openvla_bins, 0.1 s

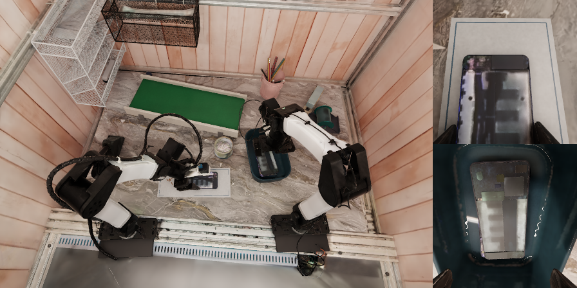R 203 33 936, 0 47 88, 99 -12 6, 93. L -76 137 973, 61 37 70, -2 89 -46, 70. Camera 942, 0 -46 -89

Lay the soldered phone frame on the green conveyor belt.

128 128 128 128 128 128 254 129 128 127 128 130 127 156
